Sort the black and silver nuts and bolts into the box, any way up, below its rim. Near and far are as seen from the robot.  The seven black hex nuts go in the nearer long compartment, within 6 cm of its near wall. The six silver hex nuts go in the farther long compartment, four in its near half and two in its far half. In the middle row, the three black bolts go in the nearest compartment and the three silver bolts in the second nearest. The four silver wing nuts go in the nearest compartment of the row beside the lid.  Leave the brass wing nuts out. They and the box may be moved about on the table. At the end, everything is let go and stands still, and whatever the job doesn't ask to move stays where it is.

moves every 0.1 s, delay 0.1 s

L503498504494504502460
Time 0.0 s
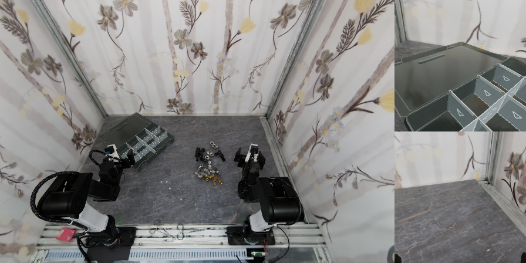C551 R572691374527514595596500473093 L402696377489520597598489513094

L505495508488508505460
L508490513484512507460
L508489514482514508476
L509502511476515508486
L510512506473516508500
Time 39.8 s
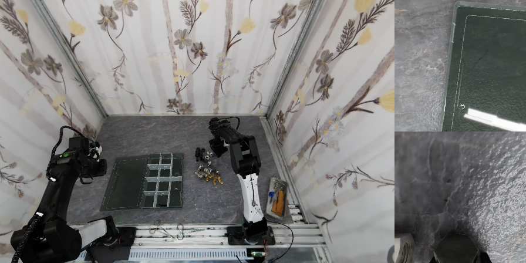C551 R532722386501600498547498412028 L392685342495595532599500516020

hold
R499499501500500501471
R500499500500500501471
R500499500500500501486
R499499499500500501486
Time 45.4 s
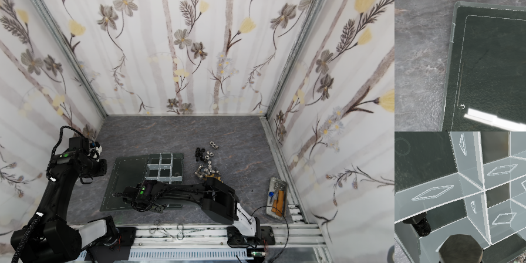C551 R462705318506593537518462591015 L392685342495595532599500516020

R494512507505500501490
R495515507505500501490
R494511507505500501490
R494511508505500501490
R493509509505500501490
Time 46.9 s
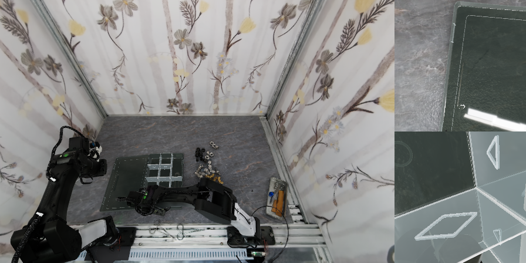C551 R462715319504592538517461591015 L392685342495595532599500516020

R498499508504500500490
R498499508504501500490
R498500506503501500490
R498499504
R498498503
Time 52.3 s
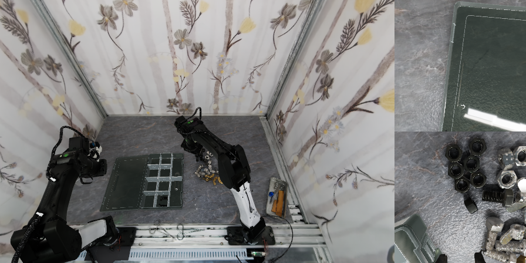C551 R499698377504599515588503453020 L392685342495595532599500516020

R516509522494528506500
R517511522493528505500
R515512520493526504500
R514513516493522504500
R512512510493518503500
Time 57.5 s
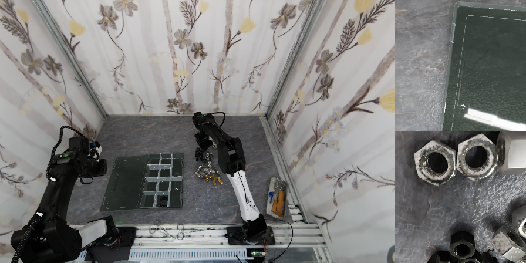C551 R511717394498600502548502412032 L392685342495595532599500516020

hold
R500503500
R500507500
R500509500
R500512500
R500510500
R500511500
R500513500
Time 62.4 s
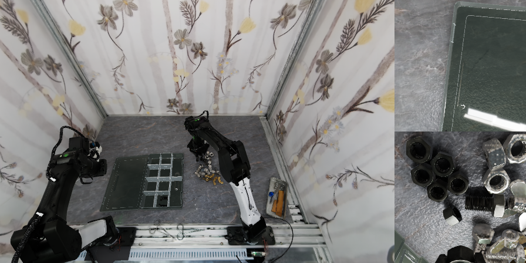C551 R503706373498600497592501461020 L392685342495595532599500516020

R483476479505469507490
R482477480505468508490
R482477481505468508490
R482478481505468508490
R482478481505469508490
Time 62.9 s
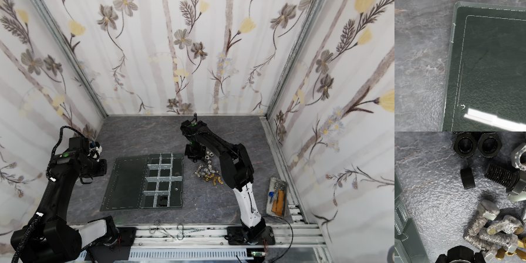C551 R498704364495600497600505496020 L392685342495595532599500516020

R482479480505469508490
R482479480505469508490
R482480480506469508490
R482480480506469508490
R482480480506469509490
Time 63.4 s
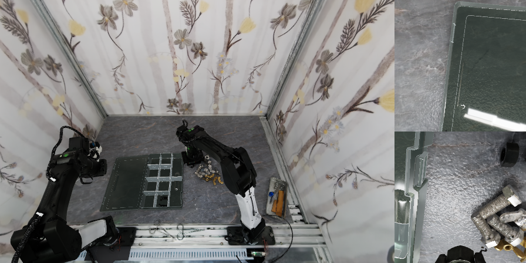C551 R495702356494600496595507531020 L392685342495595532599500516020

R481480480506469509490
R481481479506469509490
R481482479505468509490
R481482478505468509490
R481483478505469509490
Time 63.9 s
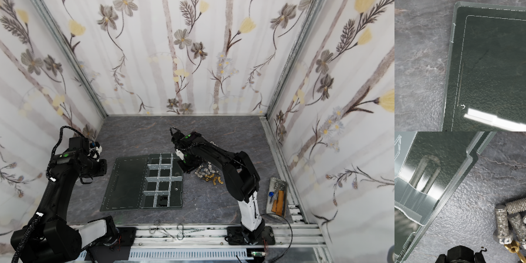C551 R490701347491600496577509563020 L392685342495595532599500516020

R481483477506469509490
R480483476506469510490
R479483476506469510490
R479483476506469510490
R478484475506469510490
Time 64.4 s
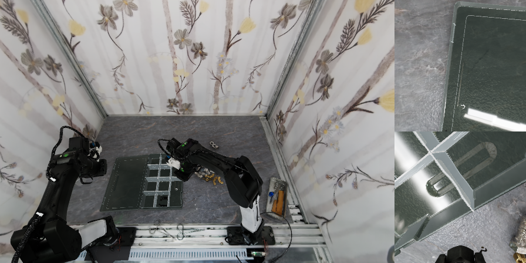C551 R486701338489599497549508587020 L392685342495595532599500516020

R478485473505469510490
R478487471505470510490
R477487470505470510490
R476490468506470510490
R474492466506470511490
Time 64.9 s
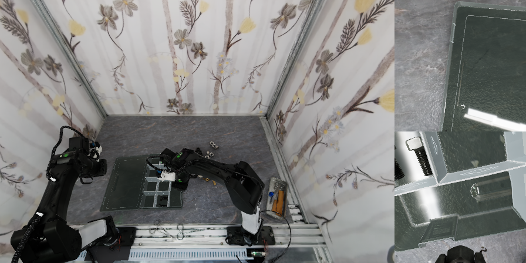C551 R480702327487599497515505599020 L392685342495595532599500516020

R477501472504478510490
R480508481503486509490
R484513492502493508490
R485513498501496508490
R485511501501497508490
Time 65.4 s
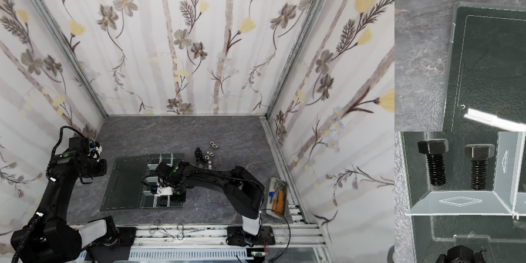C551 R478710319484599497498503600020 L392685342495595532599500516020

R485506501500497507490
R486506500500498506490
R487507499499498505490
R489508498499498504490
R489507498499498504490
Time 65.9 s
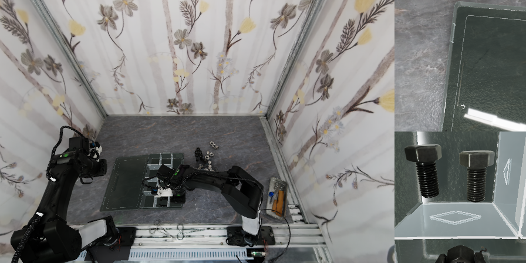C551 R476714320482598498498501600020 L392685342495595532599500516020

R489506498499498504490
R489505497499498504490
R490506497498498503490
R491505496498498503490
R493503496498498502490
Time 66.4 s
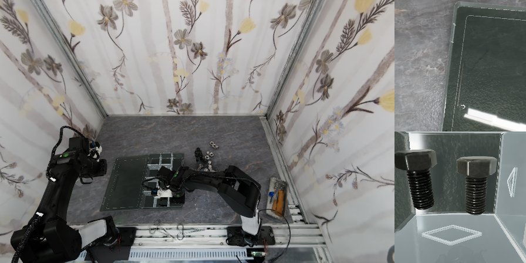C551 R475717320480598499497500600020 L392685342495595532599500516020

R494501495498498502490
R495499495498498502490
R495499495498498502490
R495499495498498501490
R496499495498498501490
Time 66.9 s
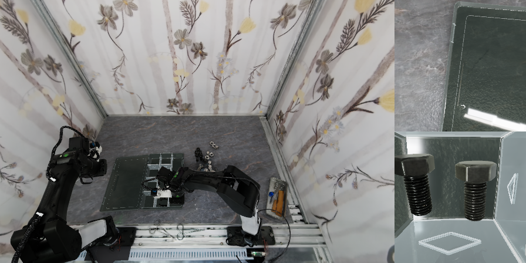C551 R474718320479598499497500600020 L392685342495595532599500516020

R496499496498498501490
R497498497
R497497498
R497497499
R497497500
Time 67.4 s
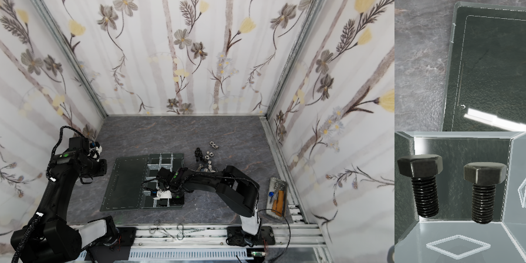C551 R474718319480598497496502600020 L392685342495595532599500516020

R497497501
R497497502
R497497501
R498498501
hold
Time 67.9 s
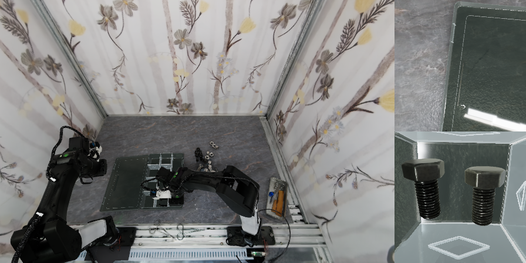C551 R473718319479598497495502600020 L392685342495595532599500516020

hold
hold
R500500501500500500514
R500500501500500500505
hold
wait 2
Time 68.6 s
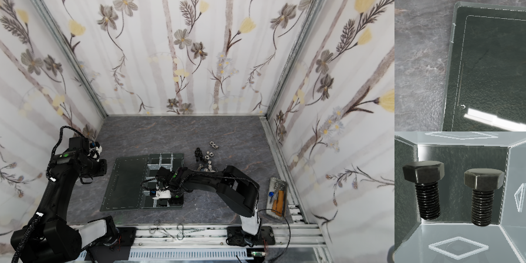C551 R473717319479598497495502600025 L392685342495595532599500516020

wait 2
R503489500
R504477500
R504464500
R504454500
R505449502
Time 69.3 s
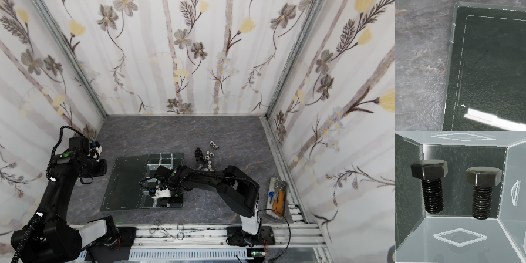C551 R473712319480598496495503600025 L392685342495595532599500516020

R507450504500501501500
R514461515499507500500
R520471526498512498500
R525480534498517496500
R523484537498519496500
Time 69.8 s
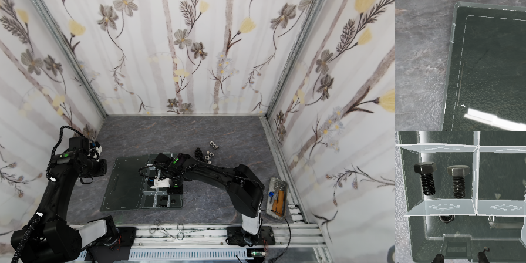C551 R475699325479598497501503600025 L392685342495595532599500516020

R522491537497521496500
R522498537496523494500
R523502538496525494500
R522502539497527494500
R521501539498528494500
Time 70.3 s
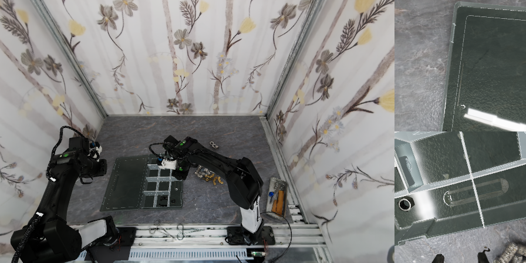C551 R482695343482598499530506595025 L392685342495595532599500516020

R521502539499529494500
R521503539499529494500
R522504538499529494500
R522504539499530494500
R522505538499530494500
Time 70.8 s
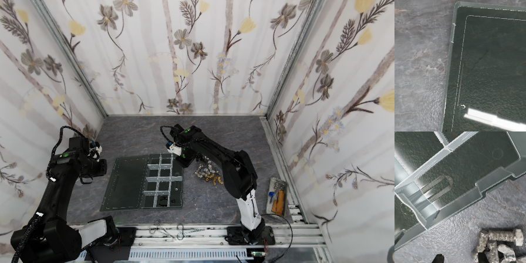C551 R487696357486599502558507581025 L392685342495595532599500516020

R522505538500530495500
R523506539500530495500
R523507540500530495500
R523508541501530495500
R524510540501529495500
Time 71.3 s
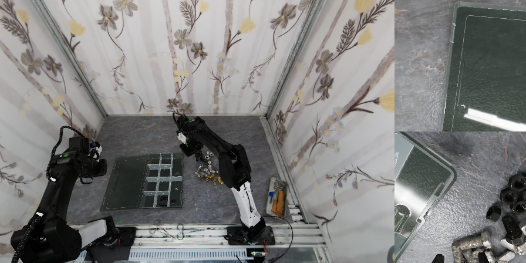C551 R493698373490599505582505557025 L392685342495595532599500516020

R524510536500527495500
R519507525500520495500
R517507522500517495500
R516507518500514496500
R515508519501513496500
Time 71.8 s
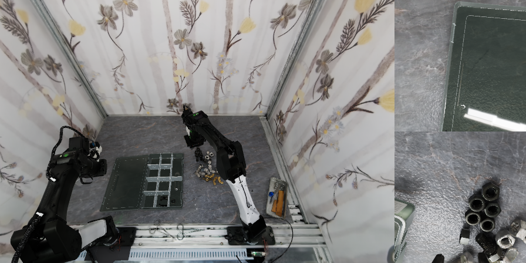C551 R498701386494600508594503534025 L392685342495595532599500516020

R516508515501511496500
R515508513501510496500
R512508511501509496500
R510508511501508497500
R510508511501508497500
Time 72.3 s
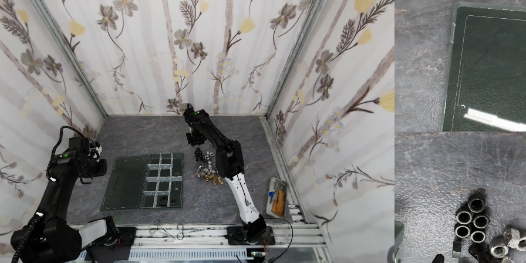C551 R500704391495600508597502524025 L392685342495595532599500516020

R511508510501507496500
R512508511501507496500
R512508510501507496500
R511506508501506497500
R510504505501505497500
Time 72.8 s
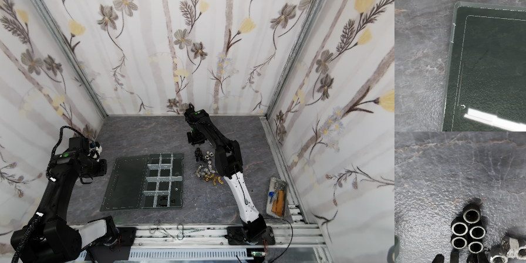C551 R502706393496600508598502520025 L392685342495595532599500516020

R509502504501504497500
R508502504501503497500
R508502504501503497500
R508502504501503497500
R507502504501503497500
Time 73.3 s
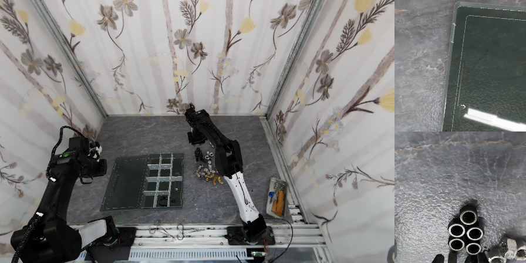C551 R502706393497600509598501518025 L392685342495595532599500516020

R505502503501502498500
R503502501
hold
hold
hold
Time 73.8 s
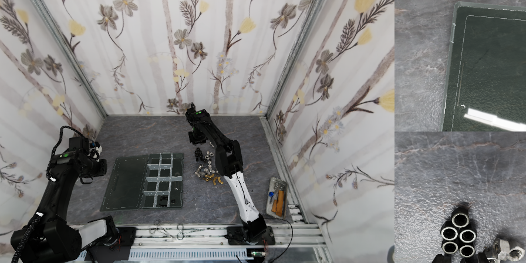C551 R504707394499600510599499516025 L392685342495595532599500516020

hold
hold
R499498500
R499497500
R499497500
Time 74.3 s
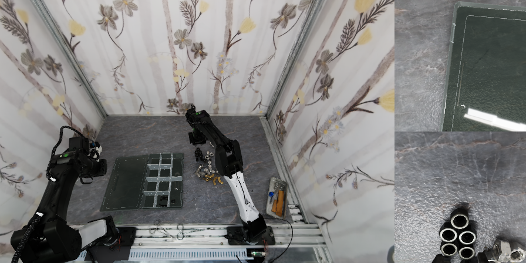C551 R504708394500600509599499516025 L392685342495595532599500516020

R499506501500500500512
R499514503500500500512
R499517503500500500507
R499518504
R499516505
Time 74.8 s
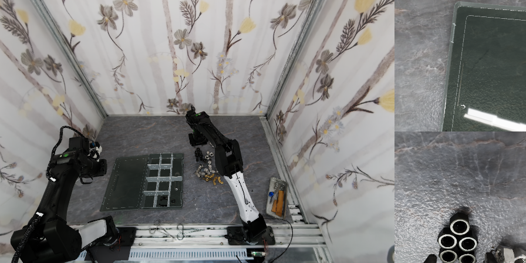C551 R504712394500600509599499516036 L392685342495595532599500516020

R499515505
R499512504
R500513503
R500513503
R500512502
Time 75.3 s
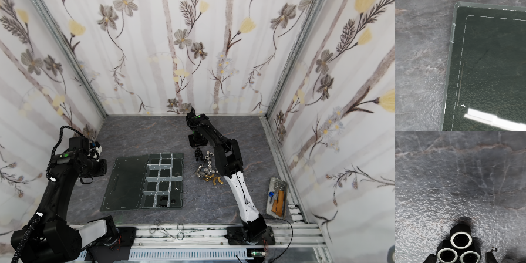C551 R504715395499600510599499516036 L392685342495595532599500516020

R500512502
R501514501
R501513501
R501511500
R501510500
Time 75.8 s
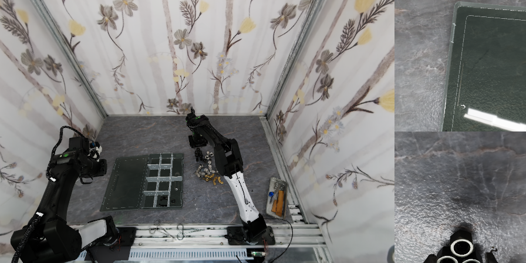C551 R503716396499599511599499516036 L392685342495595532599500516020

R501510500
R501510499
R501509499
R501508499
R501506499
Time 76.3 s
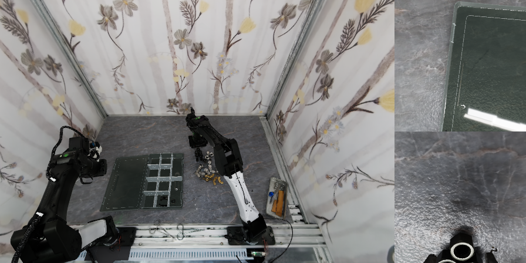C551 R503718396499600510599499516036 L392685342495595532599500516020

R501503500
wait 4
R499503500
R499506501
R499506500
R500508500
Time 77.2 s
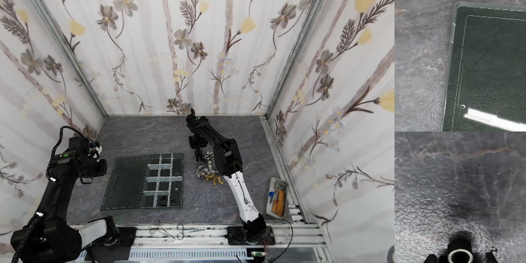C551 R504719396500600510599499516036 L392685342495595532599500516020

R500509500
R500508501
R499506501
R500503500
hold
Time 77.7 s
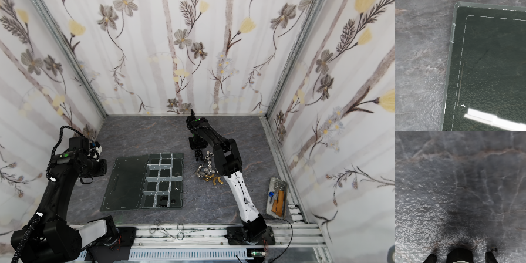C551 R504722396500600509599499516036 L392685342495595532599500516020

hold
hold
hold
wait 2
R500499500500500500463
R500499500500500500463
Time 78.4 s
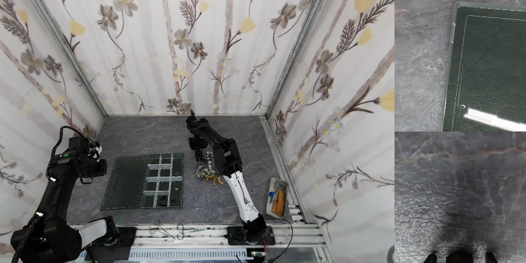C551 R504722396500600509599499516021 L392685342495595532599500516020

R500499500500500500479
R500499500500500500479
R500499500500500500479
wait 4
R499487499
R499475499
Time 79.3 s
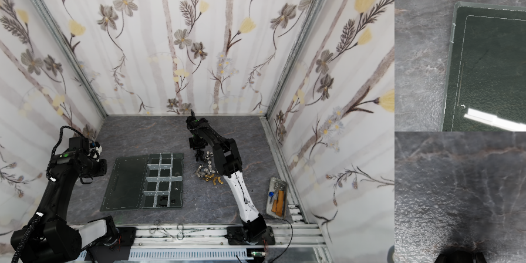C551 R504722396500600509599499516021 L392685342495595532599500516020

R496464493501498500490
R493459487501495500490
R491462474500490498490
R488455468501485498490
R482453463503480499490
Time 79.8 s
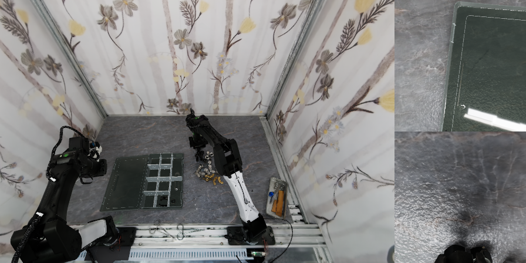C551 R504715391502600505598497521021 L392685342495595532599500516020

R481456460503478499490
R483464460502476498490
R485471460502475497490
R486476460501474497490
R486477459501473497490
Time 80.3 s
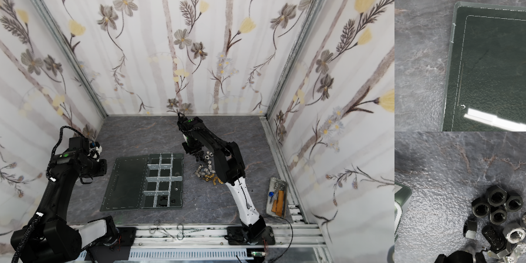C551 R497705375503600504587495548021 L392685342495595532599500516020

R485476461502472497490
R485476461502472498490
R486478460501472498490
R486480460501472498490
R487482460500472498490
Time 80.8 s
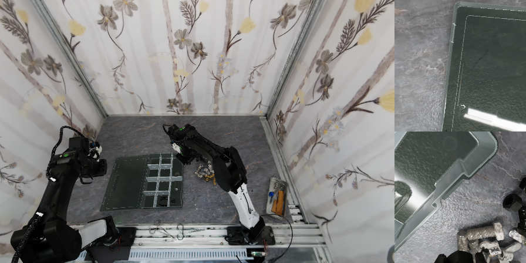C551 R490702359506600504566494575021 L392685342495595532599500516020

R487483459500472498490
R487484458500472498490
R488485457499473498490
R488486456499473499490
R488488456499474499490
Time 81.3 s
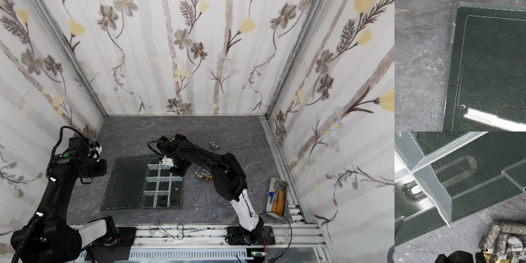C551 R484700343508600503536495593021 L392685342495595532599500516020

R489489456499476499490
R488490456499477500490
R488493457499479500490
R488495457498480500490
R489501463499485501490
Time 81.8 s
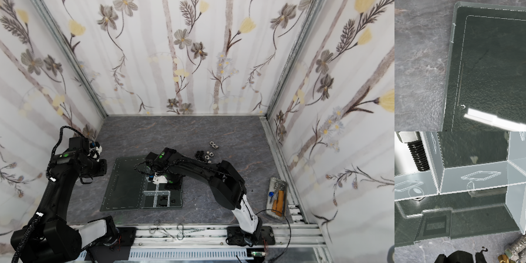C551 R478701327511599502507497600021 L392685342495595532599500516020

R491507468499490502490
R495514481500495503490
R496515492501498504490
R495513498501499505490
R493505499501499506490
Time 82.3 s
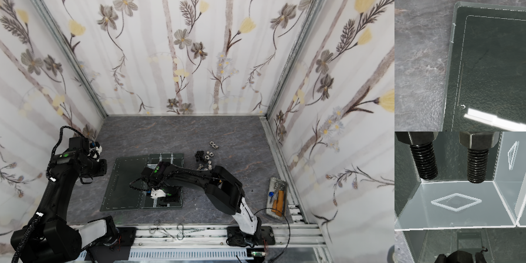C551 R478709319514599502499499600021 L392685342495595532599500516020

R494503499501499505490
R496503498501499504490
R498504498501499504490
R499504497500499503490
R499503498500499503490
